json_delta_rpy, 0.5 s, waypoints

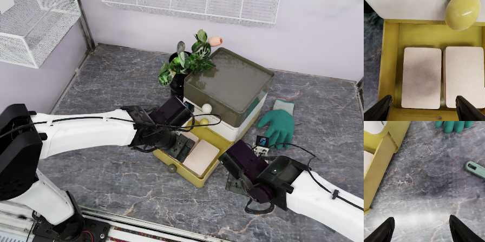R 198 -145 100, 46 -4 -89, -6 -100 1, 70. L 283 75 86, 44 -20 -87, -42 -91 -1, 79. Camera -114 -21 765, 57 12 -81, 21 -98 1

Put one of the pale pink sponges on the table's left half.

{"right": {"position": {"x": 0.4, "y": 0.3, "z": -0.5}, "rotation": {"roll": 0.4, "pitch": 0.3, "yaw": 0.0}}, "left": {"position": {"x": 21.3, "y": -5.1, "z": -33.6}, "rotation": {"roll": -1.2, "pitch": -1.5, "yaw": -2.1}, "grip": 0.91}}
